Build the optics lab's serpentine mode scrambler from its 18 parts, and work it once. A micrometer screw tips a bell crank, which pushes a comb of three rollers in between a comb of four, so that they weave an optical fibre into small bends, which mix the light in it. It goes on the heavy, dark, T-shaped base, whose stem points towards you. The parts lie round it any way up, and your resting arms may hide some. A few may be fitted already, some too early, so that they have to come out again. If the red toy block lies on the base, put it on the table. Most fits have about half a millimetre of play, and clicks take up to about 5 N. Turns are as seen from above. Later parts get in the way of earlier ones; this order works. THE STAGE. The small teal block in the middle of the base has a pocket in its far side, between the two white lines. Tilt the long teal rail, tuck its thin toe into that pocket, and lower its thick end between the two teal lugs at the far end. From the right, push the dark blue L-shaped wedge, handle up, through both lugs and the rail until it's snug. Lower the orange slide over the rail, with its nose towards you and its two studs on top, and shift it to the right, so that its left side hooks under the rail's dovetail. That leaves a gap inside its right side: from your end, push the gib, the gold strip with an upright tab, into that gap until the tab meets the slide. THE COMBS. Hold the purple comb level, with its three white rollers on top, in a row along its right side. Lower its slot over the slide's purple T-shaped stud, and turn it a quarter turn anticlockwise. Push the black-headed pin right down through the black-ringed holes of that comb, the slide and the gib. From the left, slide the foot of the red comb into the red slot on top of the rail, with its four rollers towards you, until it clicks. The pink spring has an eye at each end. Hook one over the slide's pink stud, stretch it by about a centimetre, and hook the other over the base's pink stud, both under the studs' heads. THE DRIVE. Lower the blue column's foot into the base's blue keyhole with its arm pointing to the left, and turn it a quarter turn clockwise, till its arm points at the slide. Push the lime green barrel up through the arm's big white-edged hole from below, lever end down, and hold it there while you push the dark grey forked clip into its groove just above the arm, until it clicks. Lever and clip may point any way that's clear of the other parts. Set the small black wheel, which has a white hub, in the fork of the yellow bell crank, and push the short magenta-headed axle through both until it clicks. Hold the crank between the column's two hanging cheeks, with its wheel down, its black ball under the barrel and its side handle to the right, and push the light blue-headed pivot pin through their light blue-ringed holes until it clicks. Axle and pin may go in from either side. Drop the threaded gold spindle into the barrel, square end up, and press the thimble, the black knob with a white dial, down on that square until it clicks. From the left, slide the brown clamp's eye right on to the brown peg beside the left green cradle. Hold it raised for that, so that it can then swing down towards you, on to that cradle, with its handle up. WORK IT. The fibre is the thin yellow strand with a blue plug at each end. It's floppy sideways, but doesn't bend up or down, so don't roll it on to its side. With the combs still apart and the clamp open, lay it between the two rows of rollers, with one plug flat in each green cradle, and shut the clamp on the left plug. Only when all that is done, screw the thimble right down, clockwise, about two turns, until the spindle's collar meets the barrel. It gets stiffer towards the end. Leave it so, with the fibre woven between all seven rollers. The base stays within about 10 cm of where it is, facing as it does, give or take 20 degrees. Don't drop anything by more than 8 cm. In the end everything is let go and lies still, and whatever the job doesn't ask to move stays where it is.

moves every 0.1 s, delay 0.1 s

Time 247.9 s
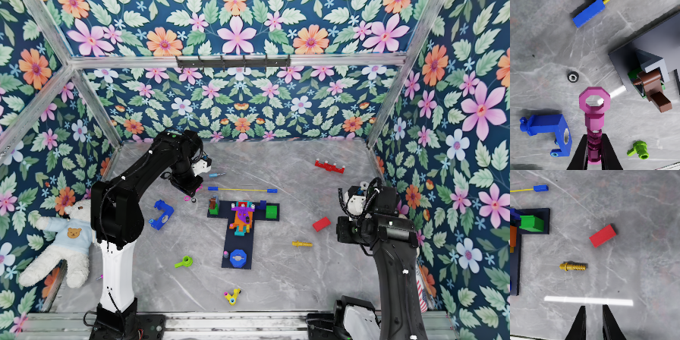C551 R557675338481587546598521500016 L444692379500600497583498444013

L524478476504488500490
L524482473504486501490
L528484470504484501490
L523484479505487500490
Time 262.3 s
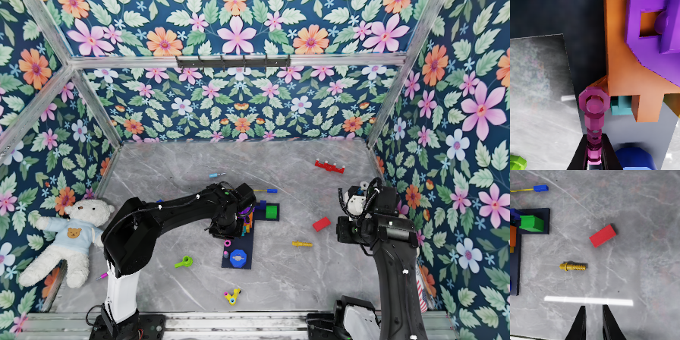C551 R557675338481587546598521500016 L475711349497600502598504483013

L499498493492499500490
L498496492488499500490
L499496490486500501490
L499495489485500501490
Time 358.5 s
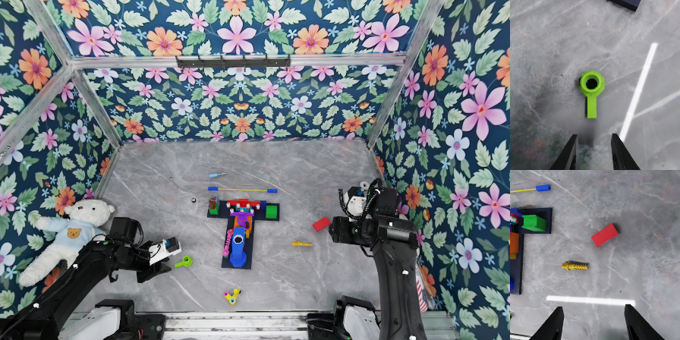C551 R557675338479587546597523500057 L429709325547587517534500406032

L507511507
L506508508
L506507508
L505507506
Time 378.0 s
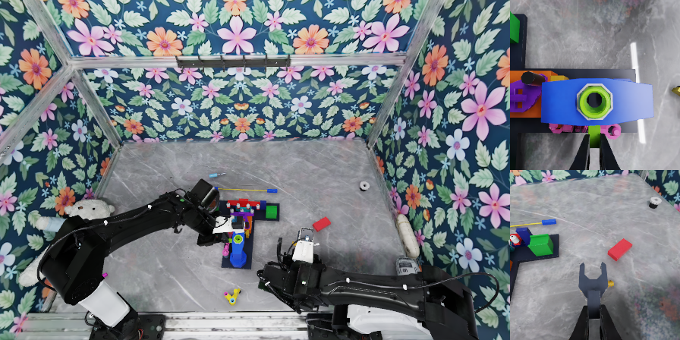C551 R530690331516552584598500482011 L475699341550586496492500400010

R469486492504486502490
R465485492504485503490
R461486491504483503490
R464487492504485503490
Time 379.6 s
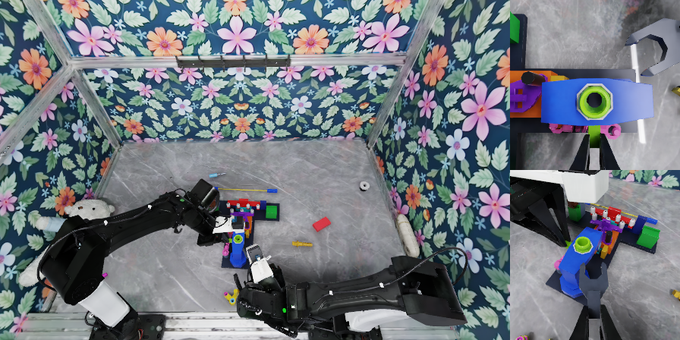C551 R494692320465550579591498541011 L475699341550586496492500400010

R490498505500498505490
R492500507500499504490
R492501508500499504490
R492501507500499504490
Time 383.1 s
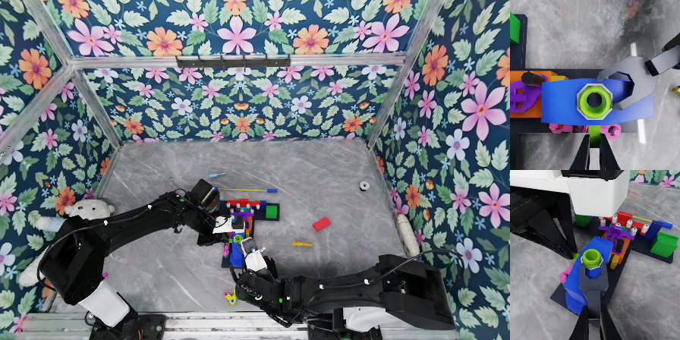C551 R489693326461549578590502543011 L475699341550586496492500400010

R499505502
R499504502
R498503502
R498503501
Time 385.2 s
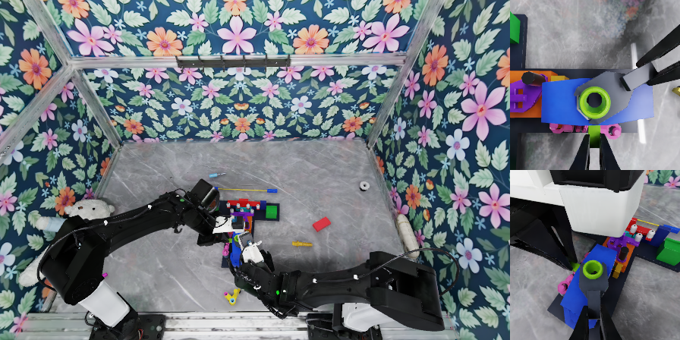C551 R487694330460549578590503544011 L475699341550586496492500400010

R498499500500500499490
R498499499
R498498500
R498499500
R498498500
R498499500
R498499499
R499499500
R499499500
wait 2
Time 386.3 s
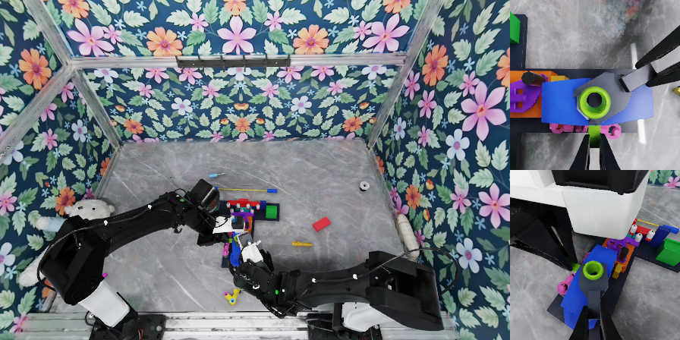C551 R487694331461549578590502544011 L475699341550586496492500400010

hold
hold
R500499500500500500534 L500500500500500500533
R500499500500500501534 L500500500500500501533
R500499500500500501524 L499500499500500501524
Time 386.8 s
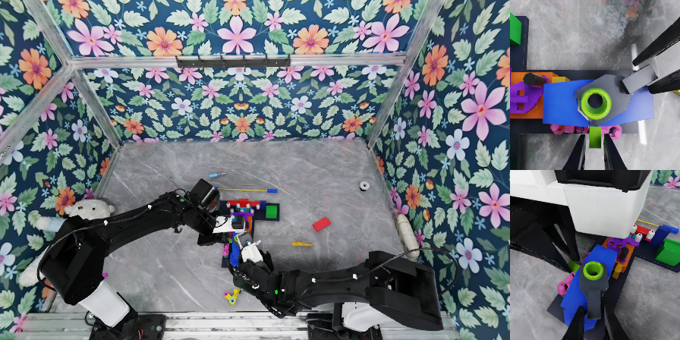C551 R487694331461549578590502544043 L476698342552585497492502400041

L496502497
L496502497
L496502497
L496502497
L497502498
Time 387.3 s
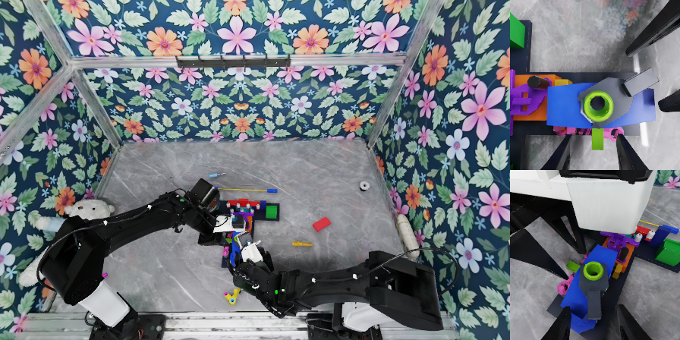C551 R487694331461549578590502544044 L475698342551586496491501400042

L498501499
hold
R501498497 L496499501
R502497494 L494497501
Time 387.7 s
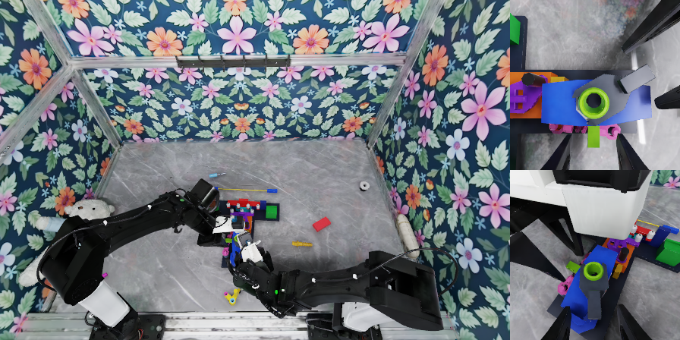C551 R487694331461549578590502544044 L475699341550586495492500400042

R504495492 L494494501
R506495490 L493492502
R510495488 L492490503
R512495487 L491488502
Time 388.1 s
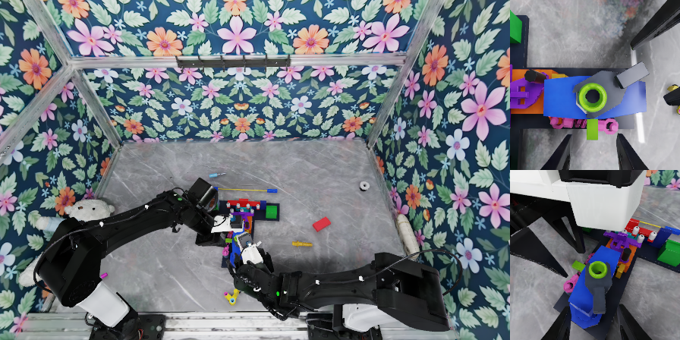C551 R487692328458548577589504546044 L473696341550586496492500400042

R519491483499503498500 L488481500
R526487480498504497500 L485476498
R536485489495506497500 L490476486499500501500
R544485500492509497500 L496481473
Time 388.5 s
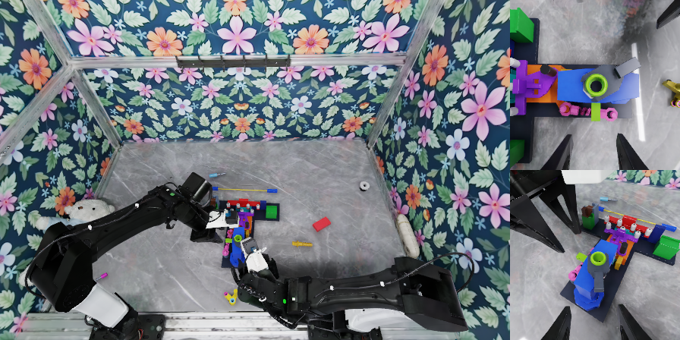C551 R491687322457549576588506547044 L470689342551586498493502400042

R550488508490510496500 L501486463496499502500
R538497507491507495500 L501495471496499503500
R537501505489505494500 L501507469495496504500
R538503504487505494500 L501515466494494505500
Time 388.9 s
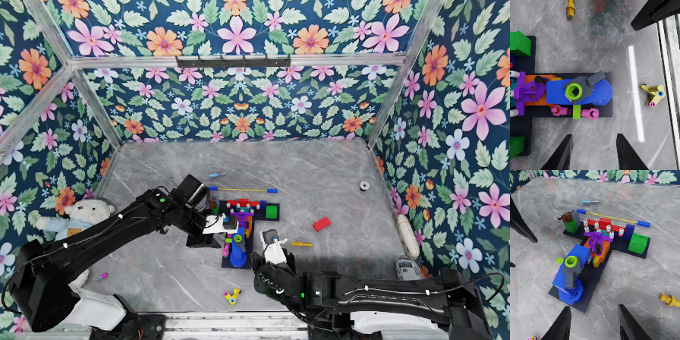C551 R503682325463554576592510538044 L472682332551586497491502400042

R545498507486506496500 L503517460495493504500
R532498503489503497500 L505510473497494502500
R531501501488501496500 L506512479499493501500
R533503500487500495500 L508517479499492501500
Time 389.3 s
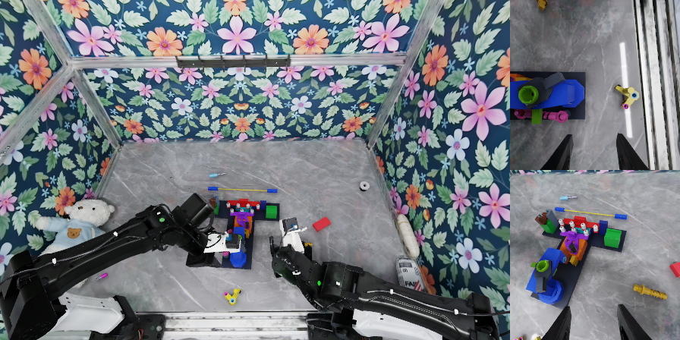C551 R514679329469560574595515528044 L473685321549587495494498400042

R541500504485502496500 L508523470499492502500
R529499499489500497500 L507517479499494501500
R526499497488497498500 L507516485500493500500
R527501496486496498500 L508520488500492500500
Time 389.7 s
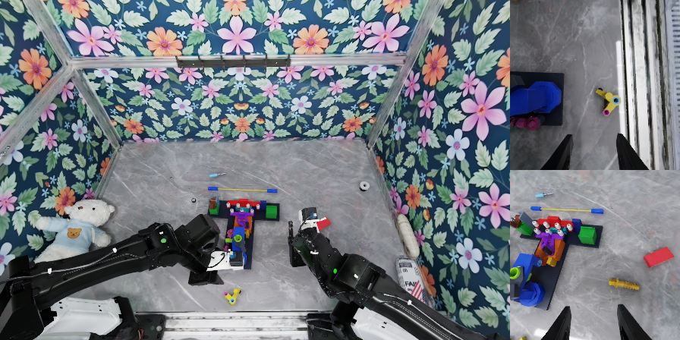C551 R526677332474567569597517519044 L475690311547588495496496400042

R538499502485500498500 L508526480500493500500
R522498497488496499500 L507520486500494500500
R518498495488494500500 L509517495501494499500
R520501495486494501500 L511516502502494498500
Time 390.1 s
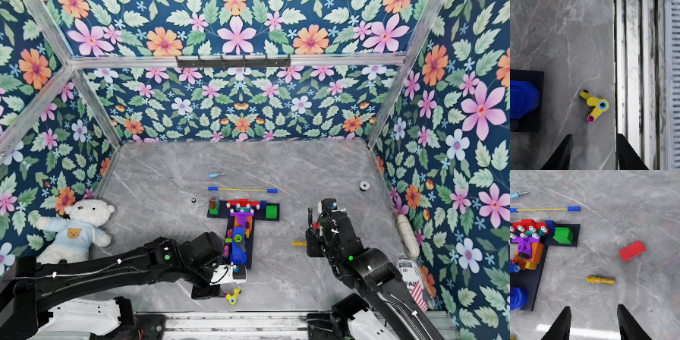C551 R538676335480574564598518510044 L476696304545589494499494400042

R530499500486498502500 L511521501502496498500
R518499497489495502500 L508520500501497500500
R508500495491492503500 L505515502
R505500495492492503500 L504509503
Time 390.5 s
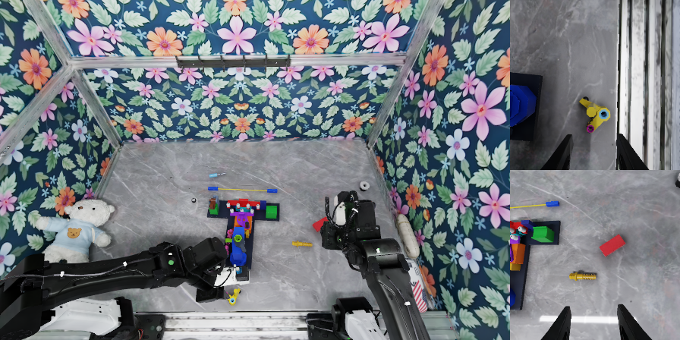C551 R549675337484581557598518502044 L478699304547588496501495400042

R510499498492495503500 L502509502
R509499499493496503500 L501509502
R504499497495495503500 L500510501
R502500496496496502500 L500509501
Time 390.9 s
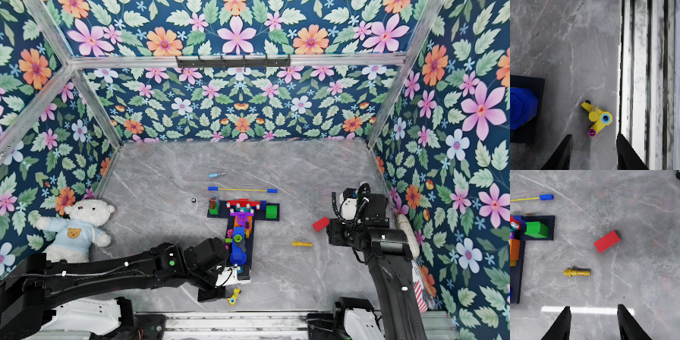C551 R555676338484584551598520499044 L479700304547588498502496400042

R501499496496496502500 L500506500
R502498498496497502500
R503498499496498503500
R503499498496498503500
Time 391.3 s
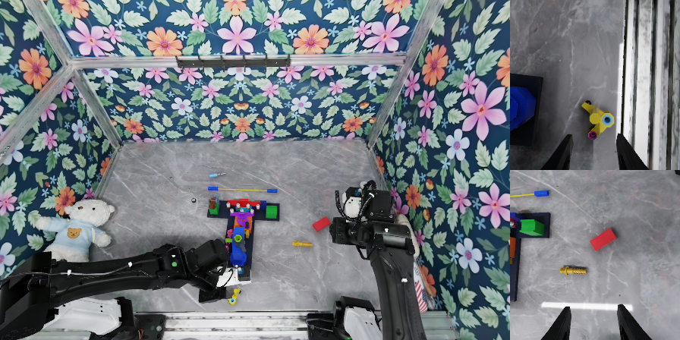C551 R557676339484586549598519499044 L479701304547588498503496400042

R501499497496498503500
R498499497497497503500
R496499496498497503500
R495499496498497503500
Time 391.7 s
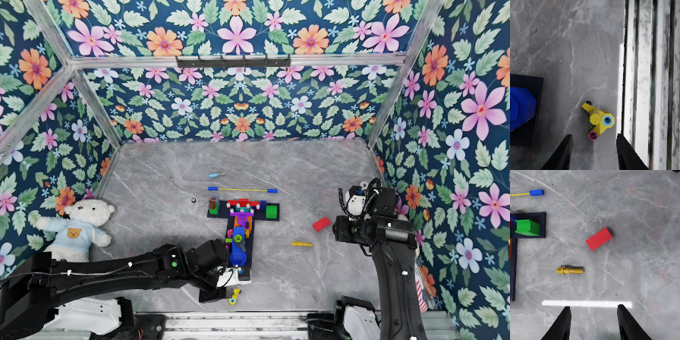C551 R558676339484586547598520498044 L479701304547588498503496400042

R495499496498498503500
R495499496498498503500
R496499497
R498499498
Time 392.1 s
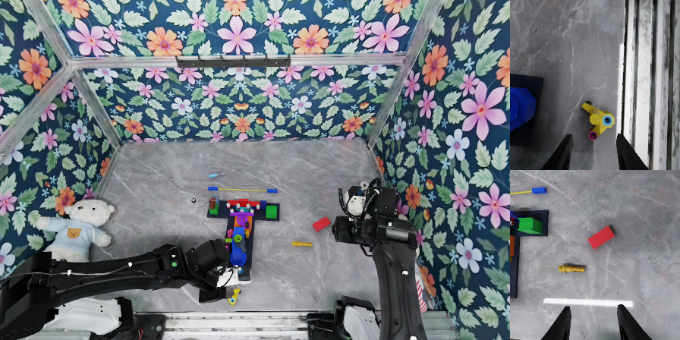C551 R558676338481587546598521499044 L479701304547588498503496400042

hold
hold
hold
hold
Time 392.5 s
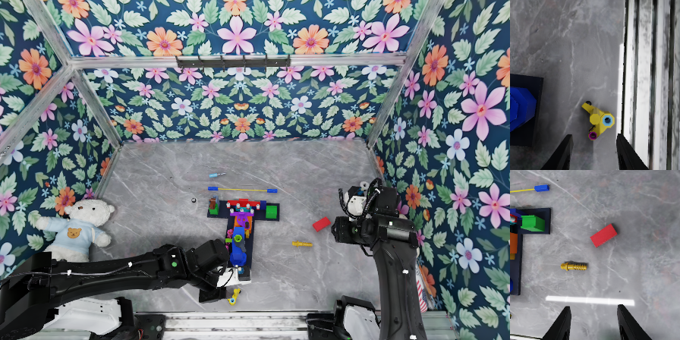C551 R557675338480587545597523500044 L479701304547588498503496400042

hold
L503507500499500500491
L506512499499500500491
L508514499499500500495
L511511500
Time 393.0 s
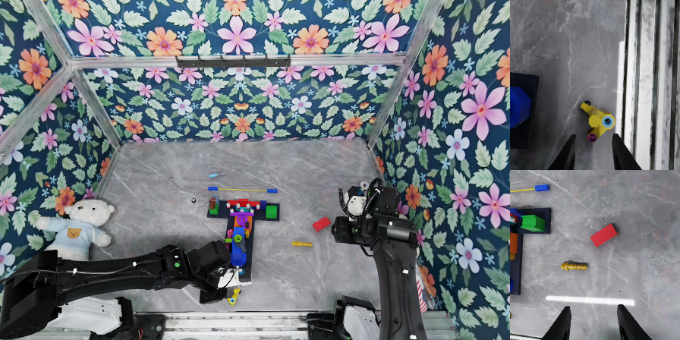C551 R557675338480587545597523500044 L479705304544590497503495400034

L512507502
L512505503501500497500
L509502503501500497500
L508502503
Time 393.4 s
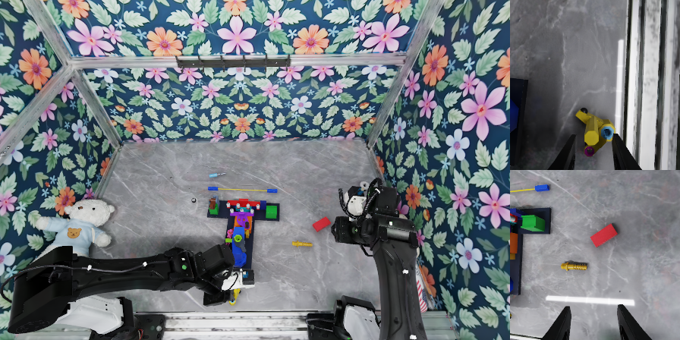C551 R557675338480587545597523500044 L481708303544590496502494400034

L508503502
L508505502
L508506501
L507502502
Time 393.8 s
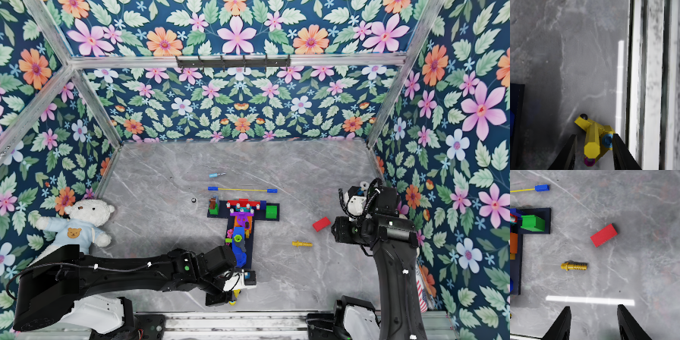C551 R557675338480587545597523500044 L482710303545589496502494400034

L506499502
L505498503
L504498502
L503498502
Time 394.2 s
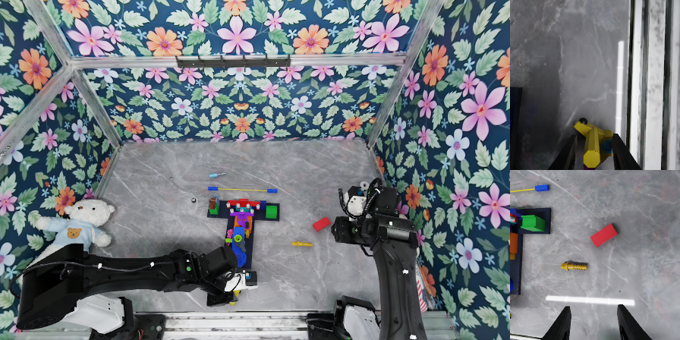C551 R557675338480587545597523500044 L483710303546589496502495400034

L503499502
L502499501
hold
hold
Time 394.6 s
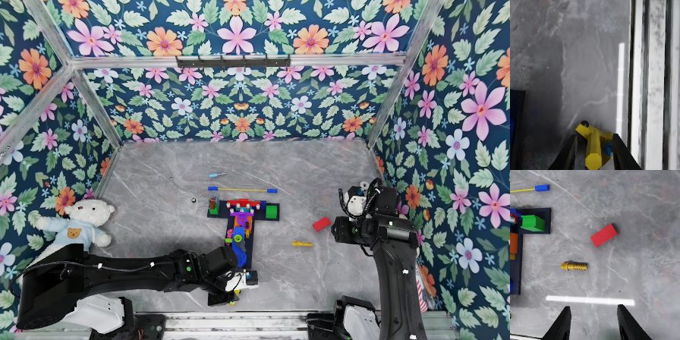C551 R557675338480587545597523500044 L483710304546588497502495400034

hold
L500500500500500500472
L500500500500500500472
L500500500500500500488
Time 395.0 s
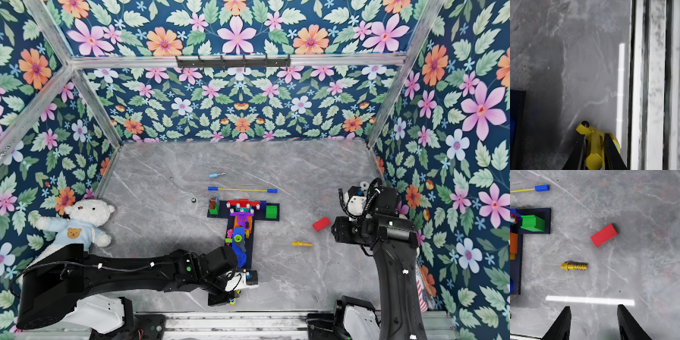C551 R557675338480587545597523500044 L483710304547588497502495400011

hold
hold
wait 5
L500488500500499500490
L500477501
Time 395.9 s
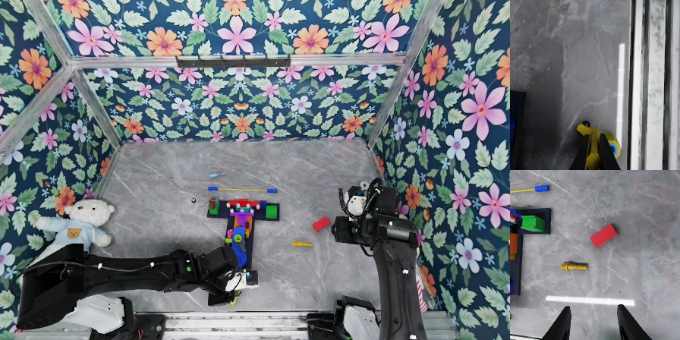C551 R557675338480587546597522500044 L483710304547588497503495400010

L504472504500490500491
L510468508501482499491
L513474509501476499491
L512481511500472500491
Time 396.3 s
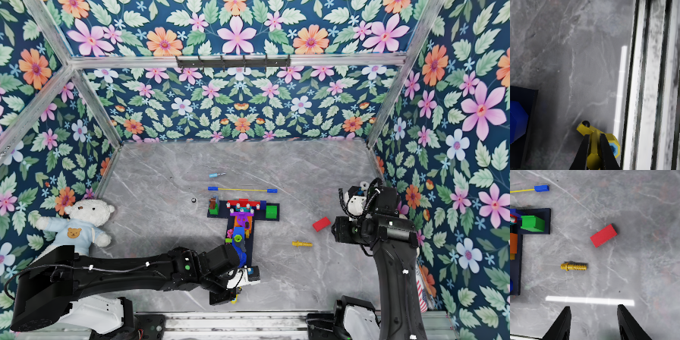C551 R557675338480587546597522500044 L485704305546589502514495401010

L511484513500470500491
L512487514500469500491
L512489515500469500491
L512490515501468500491
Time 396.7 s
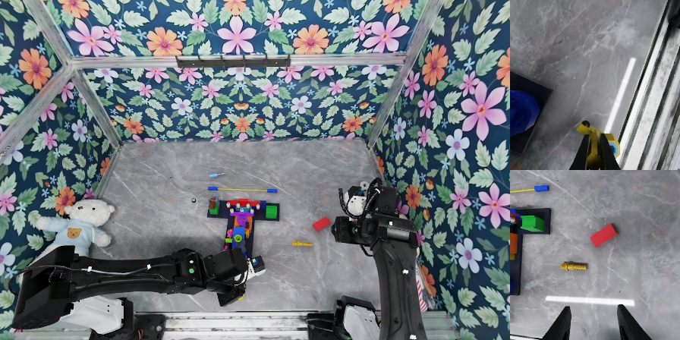C551 R557675338480587546597522500044 L489700307543589514540495408010

L511490515501468499491
L511491515501468499491
L510492515502468499491
L510493516502468500491
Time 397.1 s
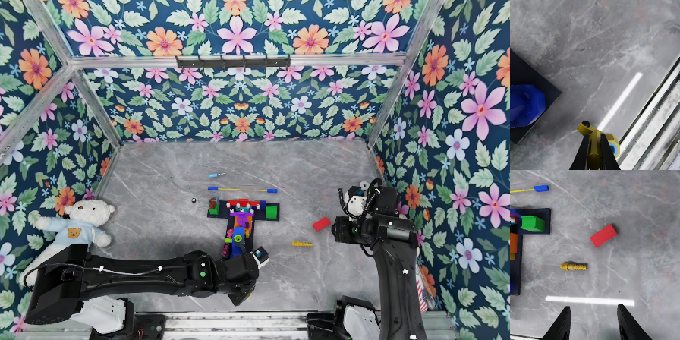C551 R557675338480587546597522500044 L494699310537589525564495424010

L509493515502468500491
L508494515502468500491
L507495515502468500491
L506496514502469501491
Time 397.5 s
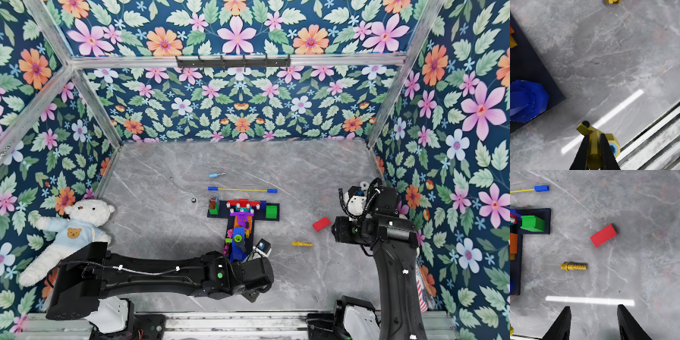C551 R557675338480587546597522500044 L498699313528589535583495445010

L505497514503469501491
L504498513503469501491
L503499513503469502491
L502500513503469502491
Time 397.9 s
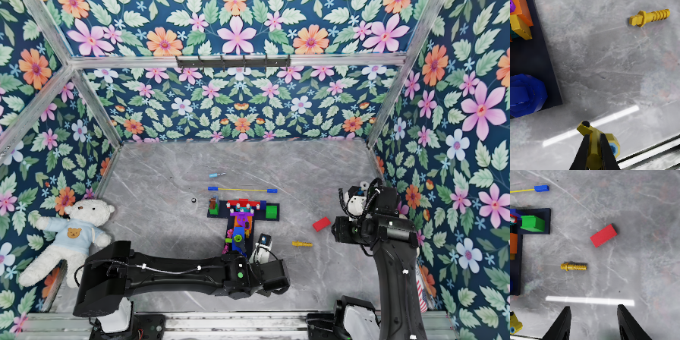C551 R557675338480587546597522500044 L503699316518589541596494471010

L501501514503468503491
L499503514503468503491
L498504513503469504491
L496505512503469504491
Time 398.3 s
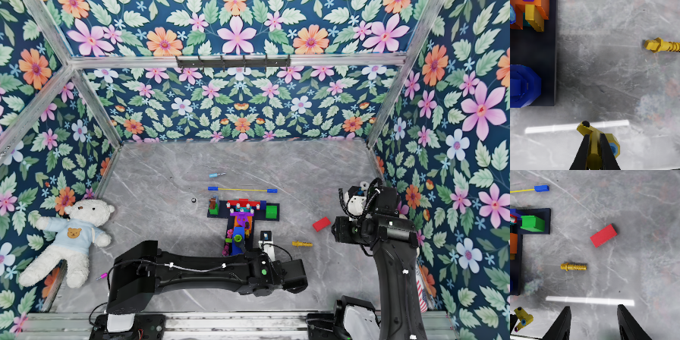C551 R557675338480587546597522500044 L508701319506589544600493500010

L495508511503472505491
L493510509503475505491
L490510508503479505491
L488509507503486505491
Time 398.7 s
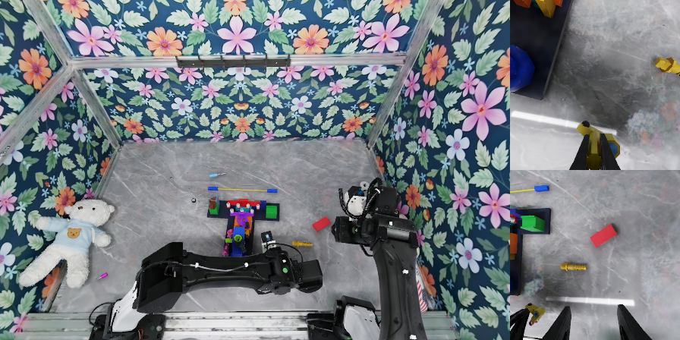C551 R557675338480587546597522500044 L511705320495590544597493524010

L487506507503492505491
L489505507503495505491
L490506507503497505491
L490509507503498505491
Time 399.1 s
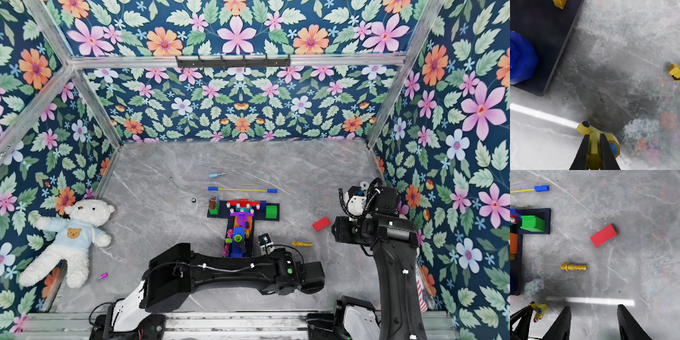C551 R557675338480587546597522500044 L510707320492590544595493531010

L490509506503499505491
L490507506503499505491
L490505506503499505491
L491503507503499505491
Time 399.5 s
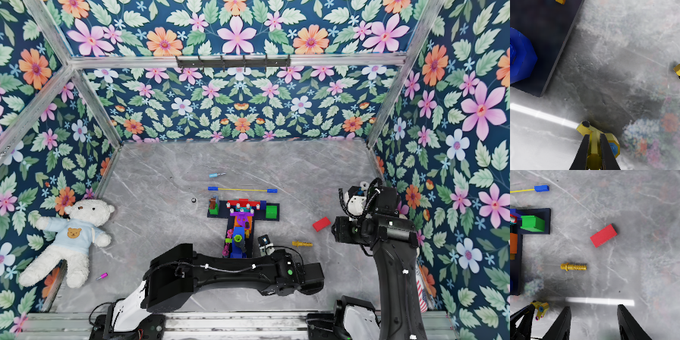C551 R557675338480587546597522500044 L510709320492590544595493531010

L491503506503499505491
L490503506503499505491
L490503506503499505491
L491502505502499505491
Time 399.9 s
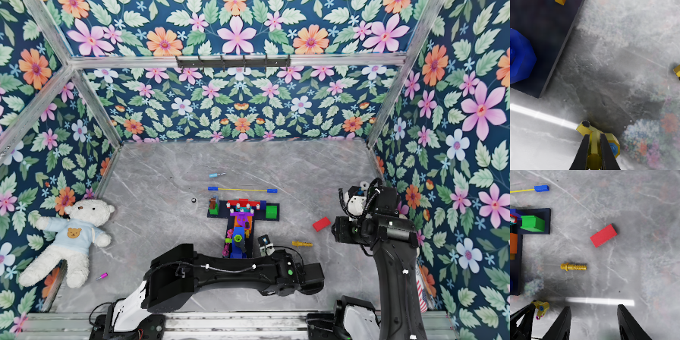C551 R557675338480587546597522500044 L510709321492589545595493531010

L492501504501500504491
L494500502500500503491
L497499501
L498499499
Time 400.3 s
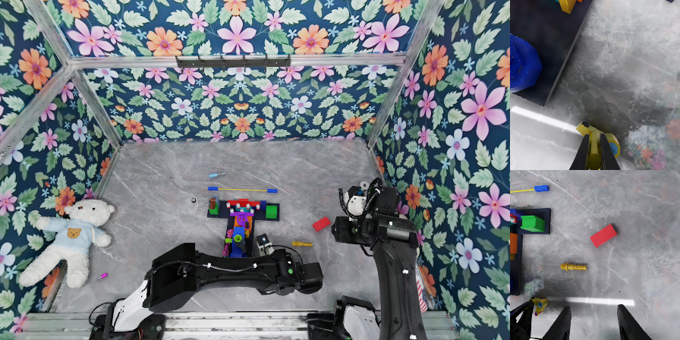C551 R557675338480587546597522500044 L508710322488588546595496532010

hold
hold
hold
hold
R499501500500500500489 L501499499500500500524
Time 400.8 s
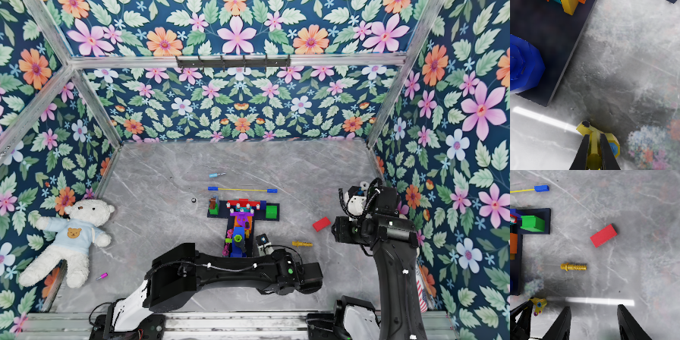C551 R557675338480587546597522500044 L508710322488588546595496532010

R499501500500500500489 L501499499500500500524
R500500500500500499494 L501499500500500500519
L502499500
L502499500
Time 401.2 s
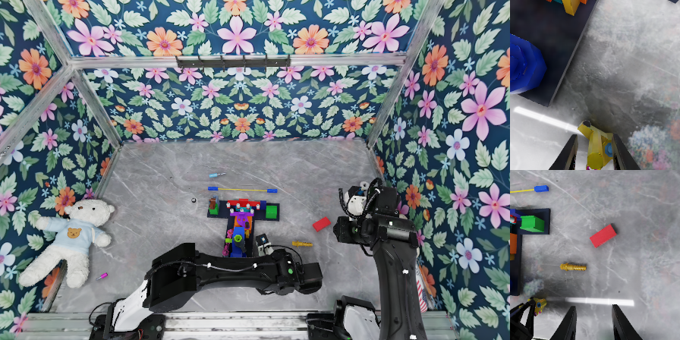C551 R558675338481587546598522499033 L507710322487588546595497532033

L502499500
R486504497493502500500 L504490494
R472508493485504500500 L505481489
R465511491479507501500 L501469487500501498500
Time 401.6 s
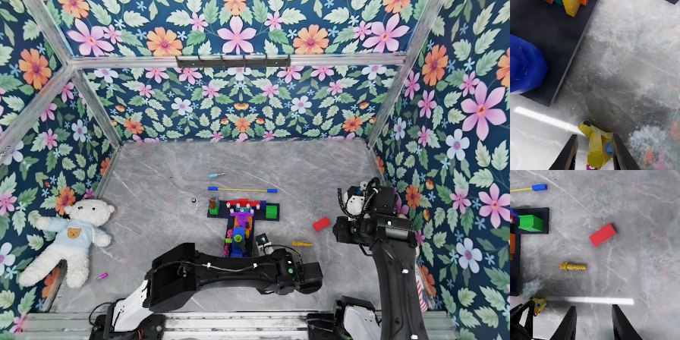C551 R553676338480589541598521500033 L508708322487588546595497532033

R470513489477511500500 L495462486
R481512488480514499500 L491461489500501499500
R483512487481513498500 L485454498501502496500
R483511487482512498500 L479450504501502494500
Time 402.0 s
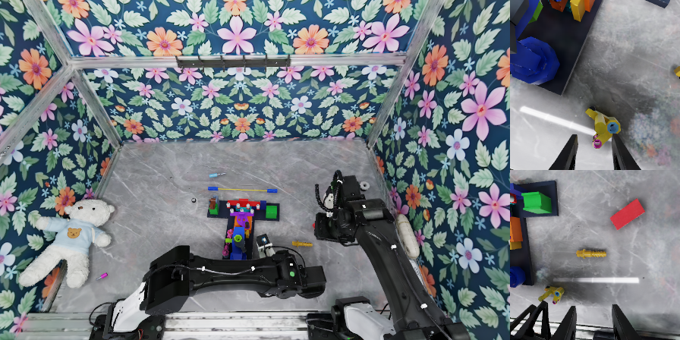C551 R543680336481595524597522490033 L507700318487588546595498530033

R480511488481510498500 L471451508501503494500
R486509489485508498500 L477464507501504496500
R486509488485508498500 L475470510501504497500
R484509487484508498500 L472474510501506497500
